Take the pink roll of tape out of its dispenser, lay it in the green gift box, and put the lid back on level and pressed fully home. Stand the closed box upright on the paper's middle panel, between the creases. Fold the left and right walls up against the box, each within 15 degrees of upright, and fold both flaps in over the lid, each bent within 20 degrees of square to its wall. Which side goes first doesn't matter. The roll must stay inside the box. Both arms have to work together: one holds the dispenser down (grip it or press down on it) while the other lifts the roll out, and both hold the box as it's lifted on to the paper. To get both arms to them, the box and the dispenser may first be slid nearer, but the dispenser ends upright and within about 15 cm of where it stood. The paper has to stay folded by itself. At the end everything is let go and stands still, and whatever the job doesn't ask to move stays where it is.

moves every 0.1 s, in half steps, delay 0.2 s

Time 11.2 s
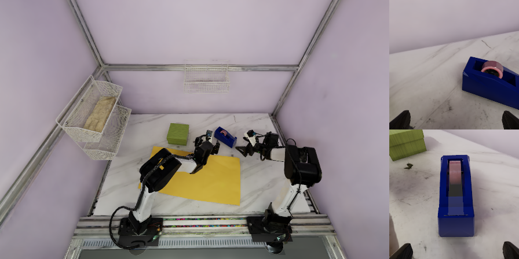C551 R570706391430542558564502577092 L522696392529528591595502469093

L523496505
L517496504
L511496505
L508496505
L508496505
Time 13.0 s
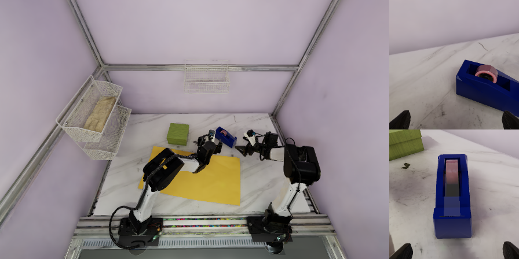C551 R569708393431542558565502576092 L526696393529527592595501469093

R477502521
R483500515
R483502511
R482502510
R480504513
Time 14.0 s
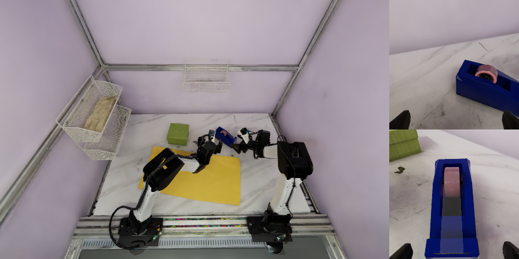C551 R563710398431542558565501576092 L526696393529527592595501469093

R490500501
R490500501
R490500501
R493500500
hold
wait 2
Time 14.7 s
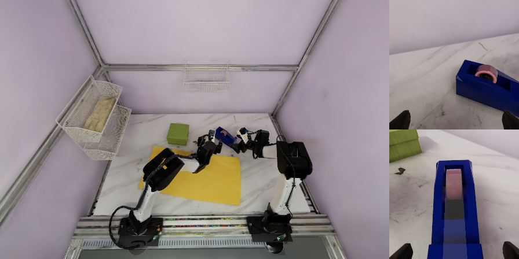C551 R562710399431542558565501576092 L526696393529527592595501469093

R500500500500500500460
R500502500500500500460
R500502500500500500474
R500500500500500500493
hold
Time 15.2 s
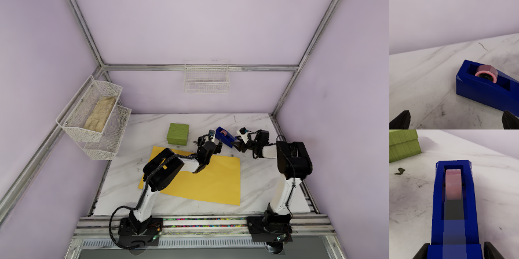C551 R561710399431542558565502576053 L526696393529527592595501469093

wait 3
R506500502501514498507
R509500501501528498500
R513500499501542498500
R516500498499554497500
R522500500498560499500
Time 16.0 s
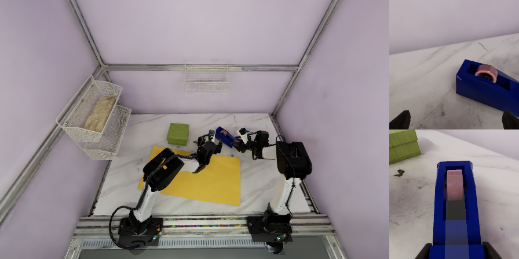C551 R561710398433541561568501574050 L526696393529527592595501469093

R526500500496562499500
R532500502496564499500
R538500501496566499500
R543502499497568501500
R549502498497570501500
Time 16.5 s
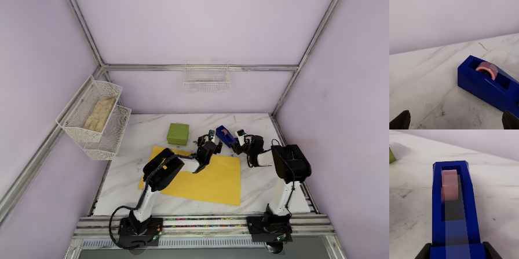C551 R560710398452542577585500553051 L526696393529527592595501469093

R553502496497572501500
R555502493496572499500
R557502489496574499500
R561502487496574499500
R564502486496574499500
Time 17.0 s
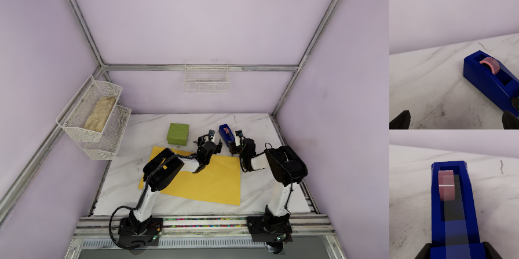C551 R560710398478541588597500525051 L526696393529527592595501469093

R565504485496574499500
R567504484497576498500
R569504483497578498500
R567504484496562495500
R564504486497548493500
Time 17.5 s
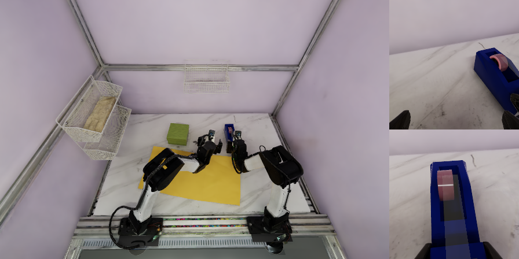C551 R561710398505542590600501493051 L526696393529527592595501469093

R562504485498536492500
R559504486499530490500
R558504488498528489500
R558504488498528489500
R556504487498526489500
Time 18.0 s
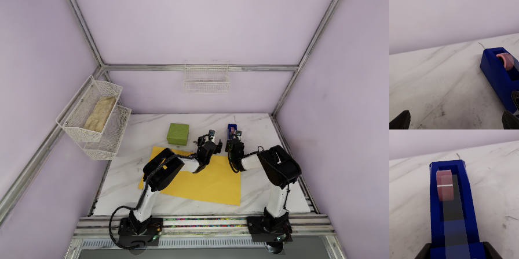C551 R562710398515543589598504481051 L526696393529527592595501469093

R554504487498524489500
R551504488499522487500
R548504488498520489500
R543504489498516489500
R533504490497514491500
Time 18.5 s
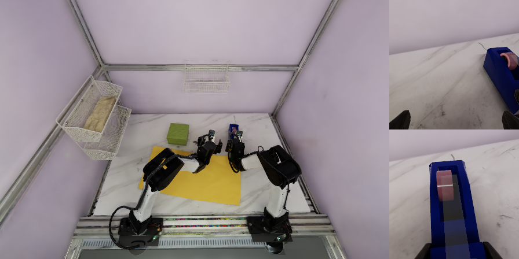C551 R564710397520543588597503476051 L526696393529527592595501469093

R527504491498510492500
R520504491497508493500
R512504493
R503504495
R503504495
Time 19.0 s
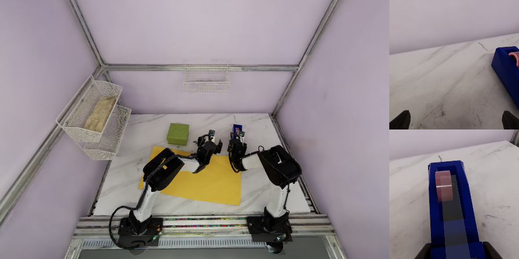C551 R568710397527542587595500470051 L526696393529527592595501469093

R502504497
R502504497
R502504497
R501504496
R501504496
R502504497
R499502497
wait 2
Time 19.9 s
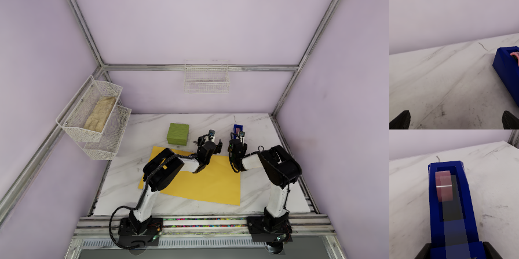C551 R569710396528542586595500469051 L526696393529527592595501469093

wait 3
R497500501500498500519
R497500501500498500519
R491502503501494503512
R481504507499490504500
R481504507499492504500
R481504507499492504500
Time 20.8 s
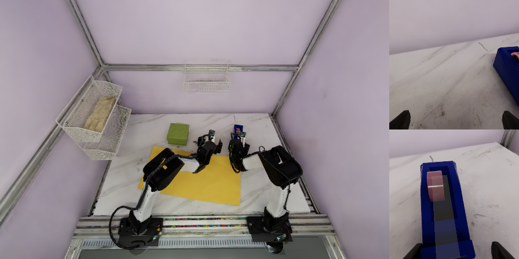C551 R571710395532542585594497466069 L526696393529527592595501469093

R478476497499492504500
R477450488501492506500
R475422484501492506500
R474398485505492508500
R471402505498492511500
R469410525490490515500
R468432546479488522500
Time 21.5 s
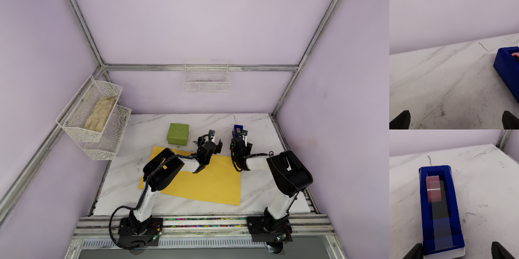C551 R573703391533546583594492467070 L526696393529527592595501469093

R467456550470486528500
R462474544460482532500
R456494538453480532500
R454510534448480533500 L503500499
R453512529448480533500 L506500499
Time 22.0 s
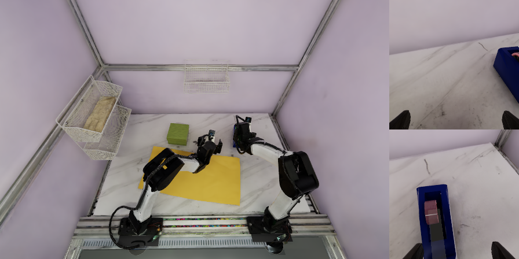C551 R576692399531561573594490468070 L526696393529527592595501469093

R452508526448482533500 L530506494503500499500
R451502523449482534500 L557512489503498499500
R451500528449482534500 L577520484503494499500
R456500531448482533500 L581520481503490499500
R454502516463484528500 L572520485503486499500
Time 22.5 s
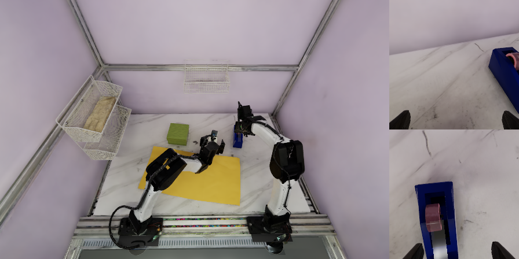C551 R577693407521585548596491474070 L532697393531526592595500468093

R452506493476486522500 L563520488502482501500
R449504476485488519500 L559524490502480501500
R446492496498490518500 L558526488502480504500
R446486513506490516500 L533524490501484503500
R445482522511492517500 L527524491499486504500
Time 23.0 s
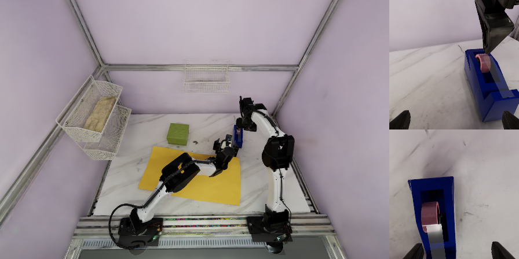C551 R578696408514595527597492478070 L551699390528522593596500471093

R457484522510494514500 L523522494499486504500
R465490518510496511500 L531516496501486503500
R477498514506498506500 L520518491501488503500
R490502508 L518520488499490504500
R498502506 L513520492499490504500
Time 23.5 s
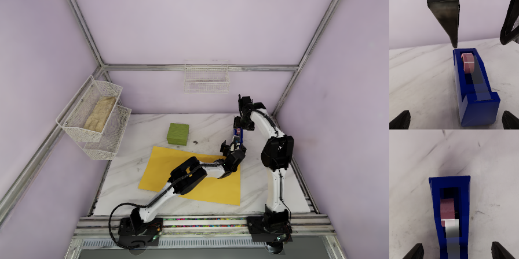C551 R573693409507595530598498482070 L560702388524521595597500476093

R502500504 L512518496499490504500
R503498502 L510516495498492503500
R503496502 L510516492498492503500
R502498501 L510516492498494503500
L510518492499494504500
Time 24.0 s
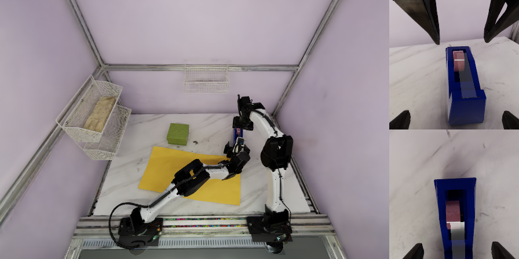C551 R572694410506595531598499482070 L564703387522521595598500478093

L510520492499494504500
L503518495499494504500
L499516494499494504500
L493512496498494503500
L495508497499494502500
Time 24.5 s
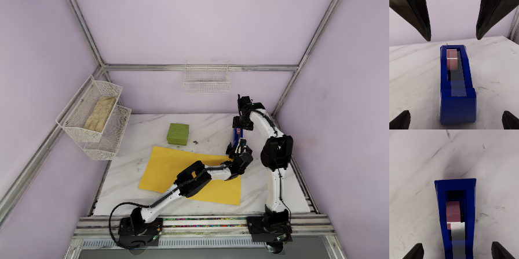C551 R572694410506595531598500481070 L567704387521521596598500478093

L495508497
L495508497
L496508495
L498508496
L499506497
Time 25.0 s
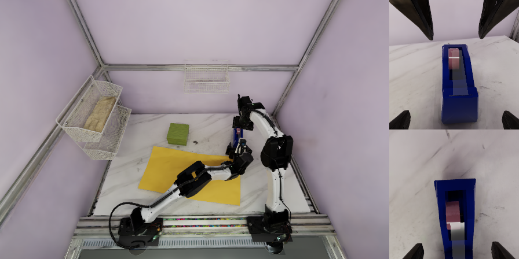C551 R572694410507595531598499481070 L567704387519521596598501480093

hold
hold
hold
hold
R499516509500496500480 L507506512500498500500
R496528517500492500480 L512512522500496500500
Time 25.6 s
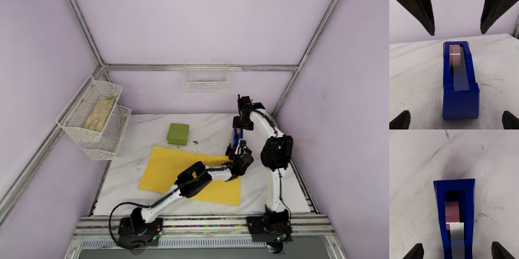C551 R572694410507595531598499481070 L567705386518521596598501481093

R496538521500490500489 L514518526500494500500
R496534517499490502500 L503522521498494503500
R496528514501492503500 L497520522498496506500
R497522512501494503500 L495514523
R496524509 L498508525
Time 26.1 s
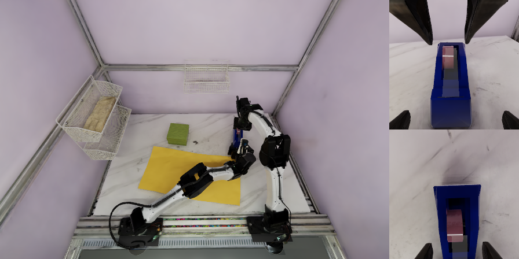C551 R572698412507595531599498483051 L570707389517520596598500483093

R497526505 L493508522
R498528503 L492508523
R498528503 L491508525
R498528503 L494508527
R499532502 L494508527
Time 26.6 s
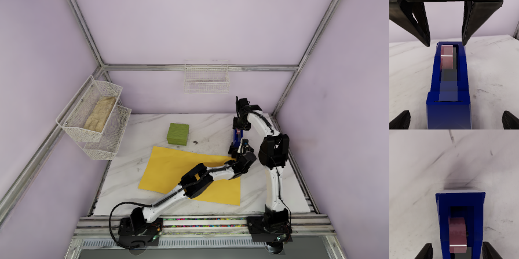C551 R571700414507594533599499484051 L571708391516520597599500484093

R498528499496496502500 L496508521
R498526496496496502500 L497508515
R497522493496496502500 L499508509
R499520494496496502500 L499506509
R499516494496496502500 L499506509
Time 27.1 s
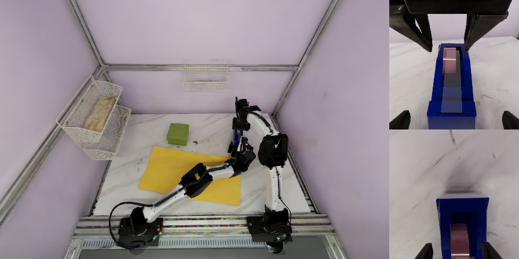C551 R571702416507594533599499484051 L571708394515520597599500485093

R499514494496496502500 L499506509
R497514493496496502500 L498506506
R499510494 L498504506
R499504497
hold
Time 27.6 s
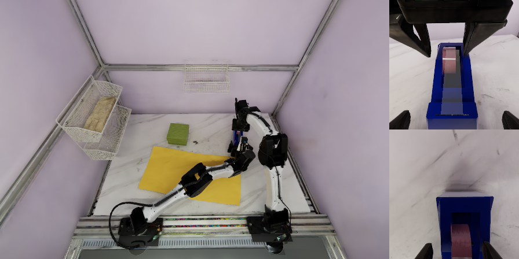C551 R571704415506595532599499485051 L571709394515521597599501484093

hold
hold
R503500499500502500460 L499500497500500500460
R503500499500502500460 L499500497500500500460
R502500501500502500479 L499500497500500500468
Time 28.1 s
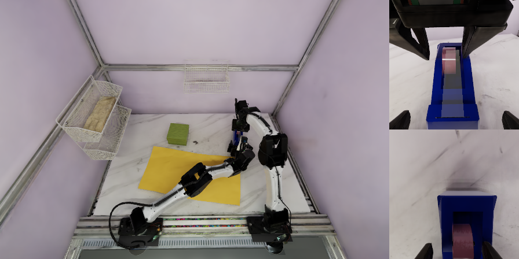C551 R570705415505595532599499486041 L571709395516521596599502483083

R494498501499500502494 L501502498498500499488
R494498501500500500494 L501500498499500497492
R496498502500500500494 L501500498499500497493
R497498501500500500504 L501500498500500500493
L500506500
L500510500
R501488503 L500510500
R502476501 L500510500
R500460500 L500510500
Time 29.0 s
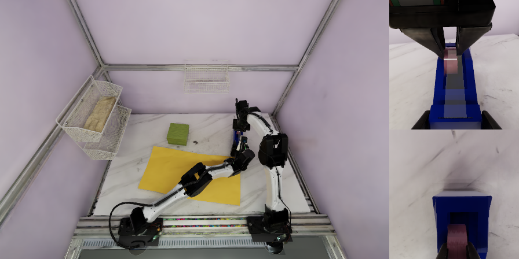C551 R571705415506595531599499486017 L570709395515521597599502484050

R500448500504500501500 L500510500
R499456497 L500510500
R502464494 L500510500
R500460493504500501500 L500510500
R501456496507500500500 L500510500
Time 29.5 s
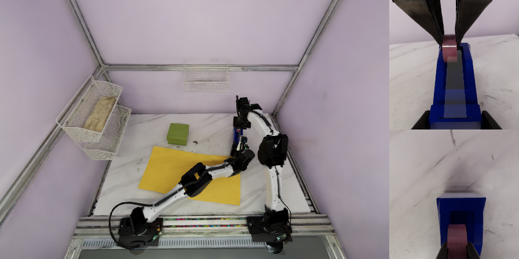C551 R571700416506595532599499485017 L570709395515521597599502485050

R501458496507500500500 L500508500
R502452497507500500500 L501508498
R502446497508500498500 L500508500
R501442498510500499500 L500508500
R502446497510500499500 L500508500
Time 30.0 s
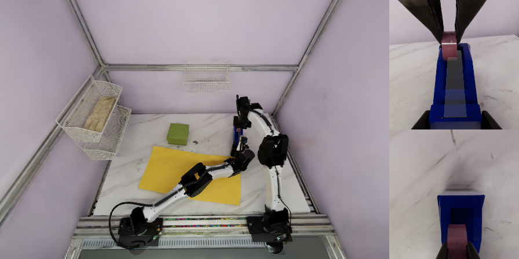C551 R571698415505595532599499486017 L570709395515520597599502485050

R503454495508500498500 L501508498
R502454497508500498500 L501508498
R502454497508500498500 L501508498
R502454497510500499500 L501508498
R502456497508500498500 L500508500
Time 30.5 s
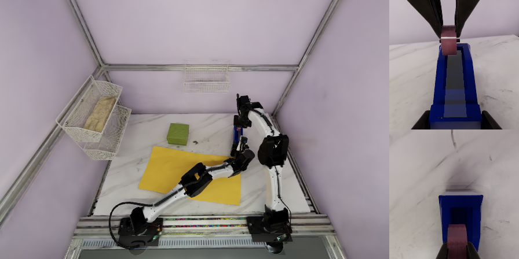C551 R571696415505594532599499486017 L570709395515520597599502485050

R502456497508500498500 L500508500
R502460497508500498500 L500508500
R501466498508500498500 L501508498
R501480498 L501508498
L501508498
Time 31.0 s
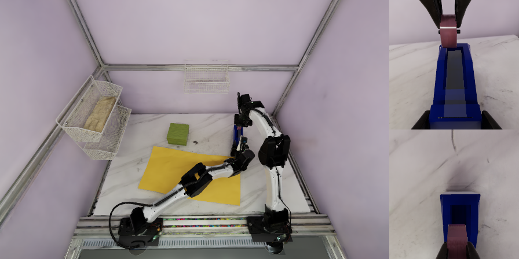C551 R571692415505594535599500486017 L570709395514520597599502485050

R500516500 L500508500
R502520501 L500508500
R501516503 L501508498
R501514503 L501508498
R501514503 L501508498
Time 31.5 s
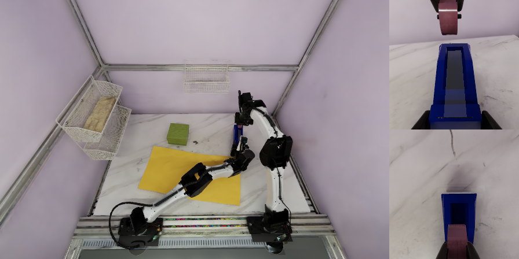C551 R571689415506593537599500485017 L570709395514520597599502485050

R501512503 L500508500
R502512501 L501508498
R500512500 L501508498
R500510500 L501508498
R500508500 L500508500
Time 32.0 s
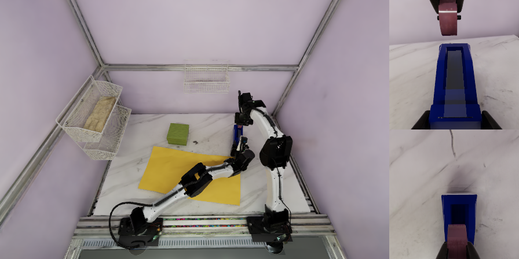C551 R571689415506593538599500485017 L570709395514520597599502485050

R500508500 L501508498
R500506500 L501508498
L501508498
L501508498
L501508498
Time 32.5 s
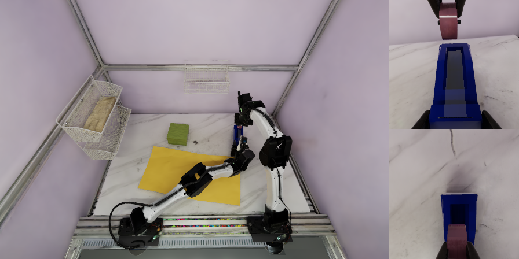C551 R571691415506593537599499485017 L570709395514520597599502485050

L501508498
L500504500498502499523
L500502500498502499523
L498484496499500502515
L496446495
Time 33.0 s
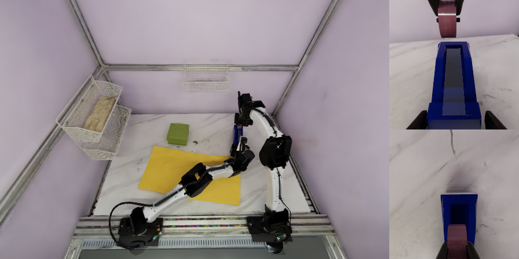C551 R571691415506593537599499485017 L571711395516521596599501483065

L495402490505496496500
L493370486508496495500
L491346470508496495500
L496348473510496492500
L501356479512496489500
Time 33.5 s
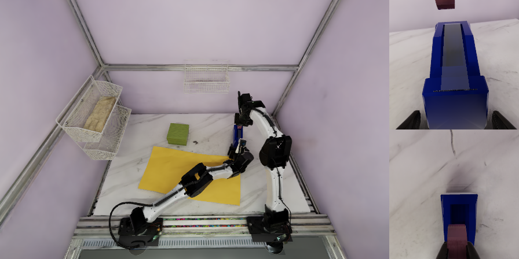C551 R571691415506593537599499485017 L569716393516527595598505482072

L497356472513494487500
L471370464513494499500
L450366456515494507500
L460360469517494499500
L479356489520494491500
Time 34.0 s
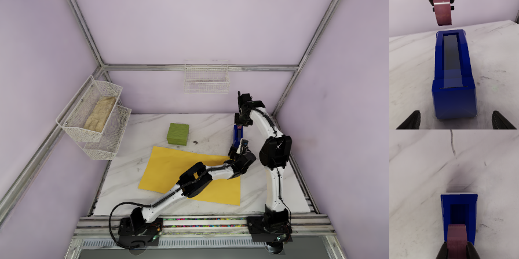C551 R571691415506593537599499485017 L568710387517530594598508480072

L465372503523496498500
L435394505520498513500
L414400508520500520500
L413386517523502520500
L414376523525504521500
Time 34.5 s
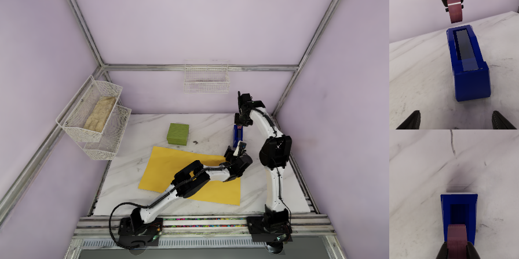C551 R571691415506593536599499485017 L560708382516531594595519477072

L418374520527506525500
L421378515528508527500
L422386514526510529500
L420390513526510529500
L419390514526510529500
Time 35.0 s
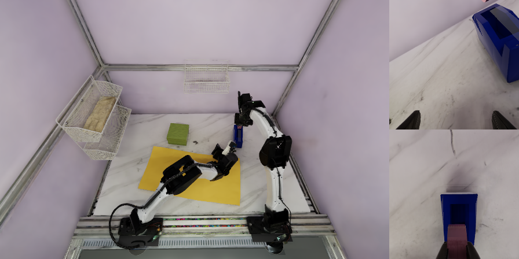C551 R571691415506593536599499485017 L541707384513531594587542474072

L421390515526510529500
L421390515526510529500
L421394515526510529500
L420396513526510529500
L420400513525512531500
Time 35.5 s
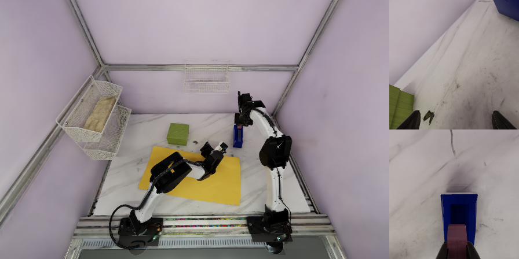C551 R571691415506593537599499485017 L524706386512532594571563469072

L420400513527512532500
L422402514527512532500
L422404514529512533500
L423406512529512533500
L421408511529512533500
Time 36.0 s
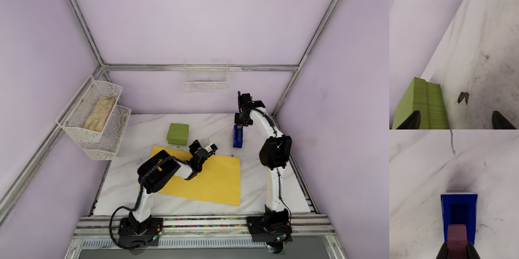C551 R571691415506593537599499485017 L506705387511533594550579466072

L421412511529514536500
L423416512530514538500
L426426511531514537500
L429434511530514534500
L437442512529512528500
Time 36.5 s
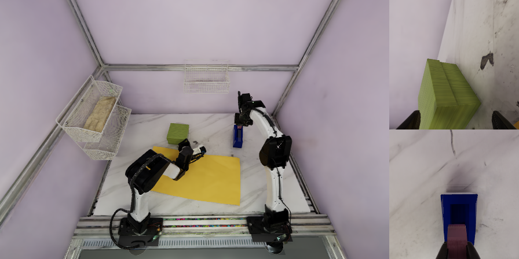C551 R571691415506593537599499485017 L488706388510534594526590465072

L449442512530512524500
L464442512530510520500
L480442509527508513500
L484450506524506511500
L484452506522506510500
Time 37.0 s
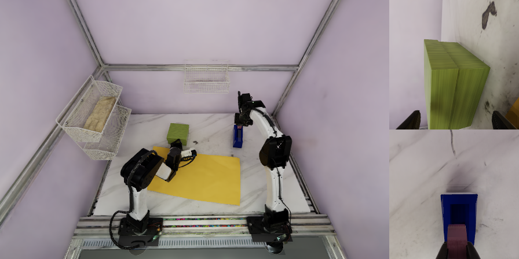C551 R571691415506593537599499485017 L476708389510532594508594467072

L478456507522504510500
L478458507521502509500
L483456508521502509500
L485452509522502507500
L483454508522500507500
